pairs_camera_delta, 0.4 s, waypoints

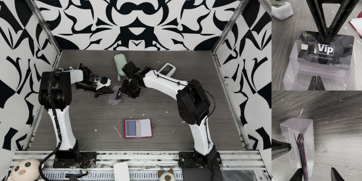R -59 19 874, -43 38 82, 87 42 26, 41. L -143 8 909, 90 27 35, -7 87 -50, 0. Camera 839, 1 -51 -86

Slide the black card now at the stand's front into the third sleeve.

R: position x=-13 y=-8 z=-7 rotation rx=+0.3 ry=-0.3 rz=+0.2 grip=-41 | L: position x=-8 y=+18 z=+20 rotation rx=-1.5 ry=-3.5 rz=+2.7
